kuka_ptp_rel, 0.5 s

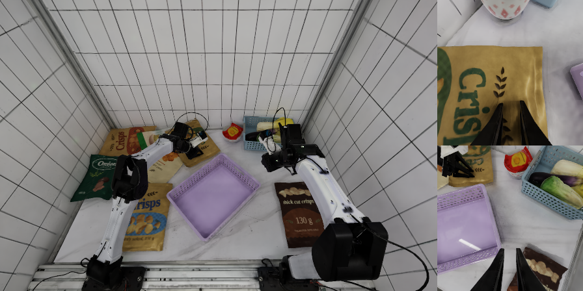R joints 1 86 76 -49 -13 -20, 376 -256 195, 50 24 -83, 43 -90 -1, 21. L joints -19 147 123 -34 22 33, 557 42 28, 34 -53 -78, -86 -52 -2, 21. Camera -54 -65 801, 65 0 -76, 0 -100 0

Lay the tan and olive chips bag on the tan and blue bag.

R: PTP_REL {A1 0.00, A2 0.00, A3 0.00, A4 0.00, A5 0.08, A6 0.00}
L: PTP_REL {A1 0.01, A2 -0.03, A3 -0.14, A4 0.08, A5 0.03, A6 0.01}
L: GRIP(21.4)
